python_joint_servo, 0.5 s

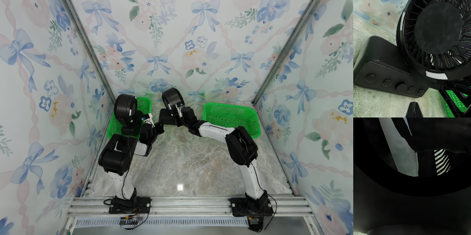R joints 39 127 92 5 11 5, 504 62 129, 77 39 -50, 46 -89 1, 47. L joints -13 105 37 56 11 -42, 449 166 126, 89 -41 -22, -15 -71 69, 0. Camera -114 76 882, 63 0 -78, 0 -100 0
right.servo_j([0.683, 2.216, 1.609, 0.091, 0.190, 0.089])
right.gripper.move(0.047)
left.servo_j([-0.235, 1.832, 0.639, 0.969, 0.192, -0.727])
left.gripper.move(0.000)

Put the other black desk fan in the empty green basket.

right.servo_j([0.682, 2.222, 1.629, 0.091, 0.188, 0.090])
right.gripper.move(0.001)
